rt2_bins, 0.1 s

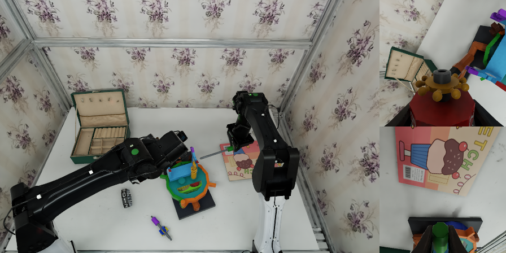R 399 -254 140, -4 8 -100, -94 -35 0, 18. L 301 45 256, 73 12 -67, -51 -56 -65, 69. Camera -113 -62 867, 65 -1 -76, 0 -100 2

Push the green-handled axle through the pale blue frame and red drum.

0 128 128 128 128 128 128 255 130 119 124 136 125 121 176
